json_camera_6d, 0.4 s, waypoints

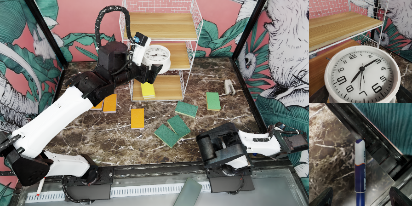R 497 191 814, 33 11 94, 79 51 -34, 79. L -17 -149 636, 60 -44 67, 78 52 -35, 89. Camera 838, 0 -57 -82
{"right": {"position": [0.497, 0.191, 0.814], "rotation": [0.514, -0.854, -0.083, 0.791, 0.508, -0.341], "gripper": 0.079}, "left": {"position": [-0.017, -0.149, 0.636], "rotation": [0.195, -0.730, -0.655, 0.780, 0.520, -0.348], "gripper": 0.089}}

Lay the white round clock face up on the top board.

{"right": {"position": [0.497, 0.191, 0.814], "rotation": [0.513, -0.854, -0.083, 0.791, 0.508, -0.341], "gripper": 0.080}, "left": {"position": [0.039, -0.204, 0.579], "rotation": [0.145, -0.697, -0.702, 0.770, 0.525, -0.362], "gripper": 0.075}}
